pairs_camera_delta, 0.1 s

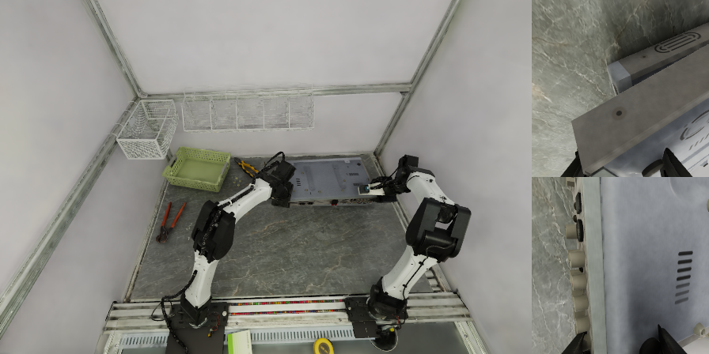R 459 71 934, -24 27 93, -5 -96 27, 52. L 90 90 926, 34 30 89, 19 -95 24, 52. Camera 885, -2 -63 -77

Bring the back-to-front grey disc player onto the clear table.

R: position x=-53 y=-39 z=-69 rotation rx=+9.9 ry=+1.0 rz=+1.0 grip=-22 | L: position x=-40 y=-44 z=-80 rotation rx=+9.2 ry=+3.4 rz=-1.2 grip=-20
